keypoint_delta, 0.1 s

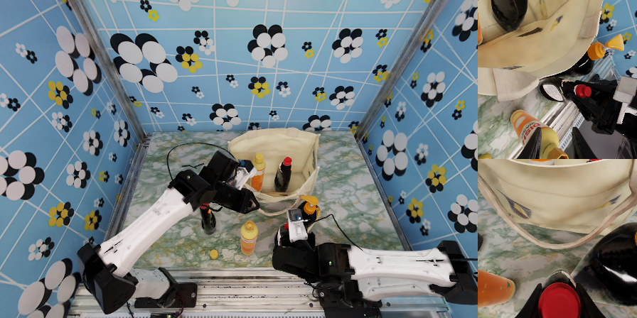R 160 725 278, -14 57 81, 98 -1 18, 32. L 41 631 318, 69 72 9, 65 -56 -51, 30. Camera 898, 0 79 62, 100 0 0

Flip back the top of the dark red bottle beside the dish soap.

R499493500530503504466504492 L500498502499501493506499488
